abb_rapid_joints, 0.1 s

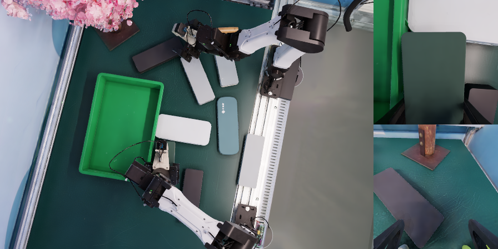R joints 3 85 25 28 13 1, 370 -333 76, 82 -21 -53, -19 -98 10, 92. L joints -20 106 76 -52 17 57, 323 130 82, 2 -33 -95, -98 -18 4, 68. Camera 250 88 1191, 3 -10 -99, -98 -22 0
T_ROB_R: MoveAbsJ [3.0,85.2,24.9,28.1,13.1,0.7], vmax, fine, tool0;
T_ROB_R: g_MoveTo 91.8;
T_ROB_L: MoveAbsJ [-20.4,105.5,76.3,-52.4,17.4,57.4], vmax, fine, tool0;
T_ROB_L: g_MoveTo 67.7;

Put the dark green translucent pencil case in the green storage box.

T_ROB_L: MoveAbsJ [-19.3,105.4,83.0,-53.7,14.0,43.4], vmax, fine, tool0;
T_ROB_L: g_MoveTo 56.4;
